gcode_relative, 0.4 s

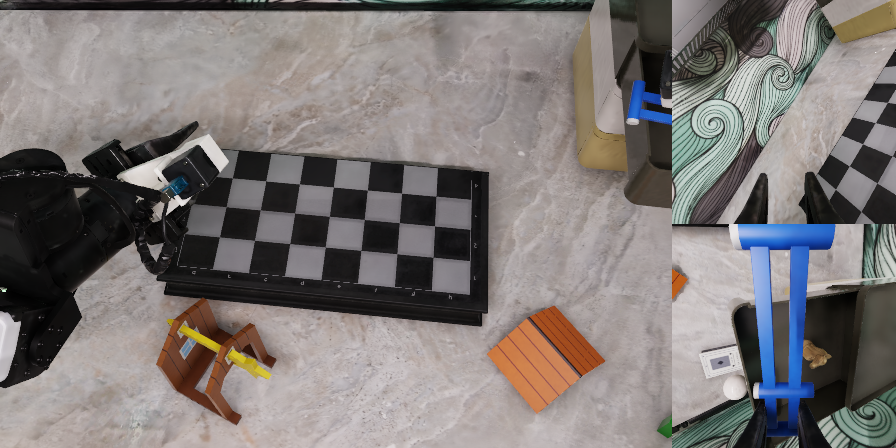R 341 -350 263, 42 0 -91, 89 -19 41, 21. L 381 133 178, 82 -55 -17, -51 -54 -67, 24. Camera -24 -11 731, 50 1 -87, 1 -100 -1

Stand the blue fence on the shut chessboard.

T1 G91 G1 X1.3 Y101.5 Z-2.9 A7.8 B-0.5 C-5.5 S0.0
T2 G91 G1 X-0.7 Y-44.1 Z18.0 A15.6 B-15.1 C-18.2 S24.8
